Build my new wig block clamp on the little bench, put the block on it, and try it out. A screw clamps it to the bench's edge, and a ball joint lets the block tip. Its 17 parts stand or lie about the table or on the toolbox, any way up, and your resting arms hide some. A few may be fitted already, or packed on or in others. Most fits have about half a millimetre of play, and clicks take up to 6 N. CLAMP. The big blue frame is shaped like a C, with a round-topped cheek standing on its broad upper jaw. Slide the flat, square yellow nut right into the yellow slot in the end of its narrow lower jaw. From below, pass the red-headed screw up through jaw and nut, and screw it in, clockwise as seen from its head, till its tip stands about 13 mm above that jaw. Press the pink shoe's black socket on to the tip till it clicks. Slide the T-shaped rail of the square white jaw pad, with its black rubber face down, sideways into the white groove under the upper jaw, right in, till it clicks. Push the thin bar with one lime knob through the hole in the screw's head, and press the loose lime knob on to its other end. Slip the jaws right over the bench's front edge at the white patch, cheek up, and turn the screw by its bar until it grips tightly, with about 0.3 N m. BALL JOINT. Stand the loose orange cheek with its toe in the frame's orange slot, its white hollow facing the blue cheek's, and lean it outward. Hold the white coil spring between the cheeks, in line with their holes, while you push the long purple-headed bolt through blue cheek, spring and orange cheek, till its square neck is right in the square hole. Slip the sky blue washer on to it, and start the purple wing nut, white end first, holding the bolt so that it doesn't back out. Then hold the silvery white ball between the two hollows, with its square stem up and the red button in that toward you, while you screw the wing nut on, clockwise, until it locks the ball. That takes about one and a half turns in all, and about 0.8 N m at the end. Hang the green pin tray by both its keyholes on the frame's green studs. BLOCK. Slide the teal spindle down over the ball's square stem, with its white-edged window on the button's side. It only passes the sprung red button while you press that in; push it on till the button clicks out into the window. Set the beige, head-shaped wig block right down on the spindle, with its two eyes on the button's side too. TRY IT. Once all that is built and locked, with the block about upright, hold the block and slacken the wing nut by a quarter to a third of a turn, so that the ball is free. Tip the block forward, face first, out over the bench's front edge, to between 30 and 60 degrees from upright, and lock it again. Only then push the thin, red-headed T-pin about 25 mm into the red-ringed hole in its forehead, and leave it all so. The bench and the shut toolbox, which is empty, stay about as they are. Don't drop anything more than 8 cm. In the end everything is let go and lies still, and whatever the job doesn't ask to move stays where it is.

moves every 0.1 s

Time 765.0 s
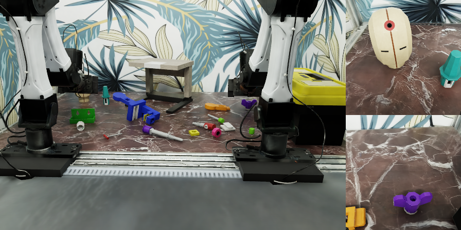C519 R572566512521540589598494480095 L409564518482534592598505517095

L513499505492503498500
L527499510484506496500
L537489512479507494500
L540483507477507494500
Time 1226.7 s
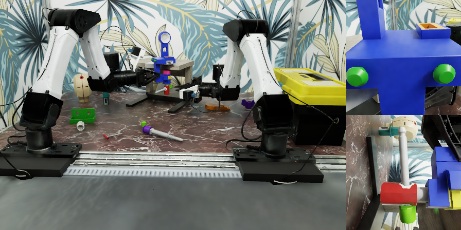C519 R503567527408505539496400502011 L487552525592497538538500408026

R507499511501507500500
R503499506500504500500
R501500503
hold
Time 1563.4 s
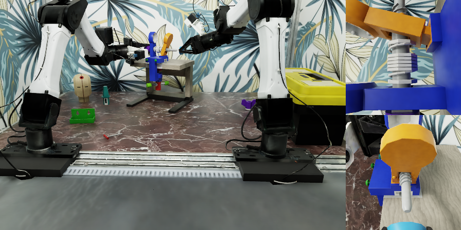C519 R507530530415535540542500591032 L476529547587493550504600507026

L515494485501507501490
L515494485501507501490
L515494485501507501490
L515495485501507501490
L515494485501507501490
L515494485501507501490
L515494485501507501490
L515494485501507501490
L515494485501507501490
L515494485501507501490
L515494485501507501490
L515494485501507501490
L500500500500500500490
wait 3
L500501499499501501490
L499502500498502501490
L499502500497502501490
L499502500496503501490
L499502500496503502490
L499501500496503502490
L499501501496504502490
L499500501496504502490
L499500501496503502490
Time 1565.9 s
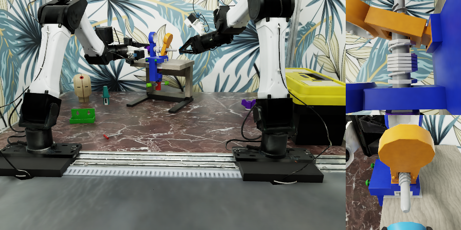C519 R507530530415535540542500591032 L477529547587494549503600505026

L499500501496503502490
L498500501497502502490
L498500501497502501490
L498500501497502501490
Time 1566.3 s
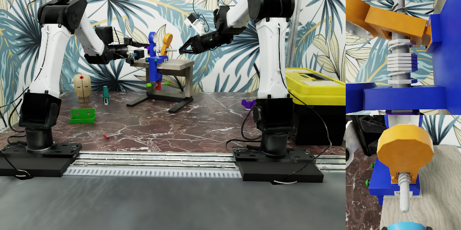C519 R507530530415535540542500591032 L477529547587495548503600505026

L498500501497502501490
L498500501497502501490
L498500501497502501490
L498500501497502501490
L498500501497502501490
L498500501497502501490
L498500501497502501490
L498500501497502501490
L499501500496503502490
L500503500494504502490
L502502499495504502490
L504500499495504502490
L505500498496503502490
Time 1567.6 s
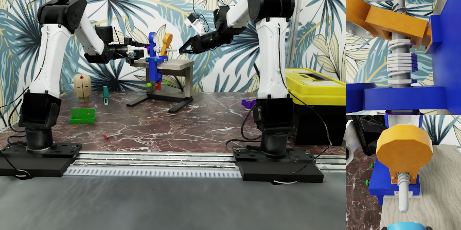C519 R507530530415535540542500591032 L477530547588496547503600504026

L506500498496503502490
L508500497497503502490
L510500496497503502490
L509500496496503502490
L509500496496503502490
L509500496496503502490
L509500496496503502490
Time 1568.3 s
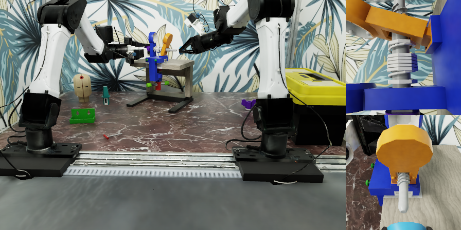C519 R507530530415535540542500591032 L477530547588496547503600503026

L509500496496503502490
L509500496497503502490
L509500496497503501490
L507500497497502501490
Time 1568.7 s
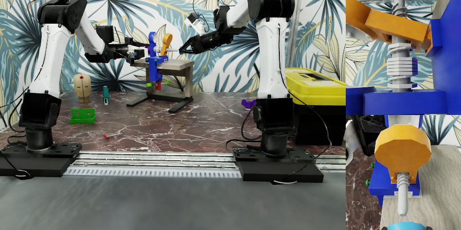C519 R507530530415535540542500591032 L477530547588497547502600503026

L506500497497502501490
L506500497497502501490
L506500497497502501490
L506500497497502501490
L506500497497502501490
L506500497497502501490
L506500497497502501490
L506500497497502501490
L506500497497502501490
R497499502 L506500497497502501490
R494498504501501501490 L506500497497502501490
R491499504 L506500497497502501490
R489502505 L506500497497502501490
R489503507 L506500497497502501490
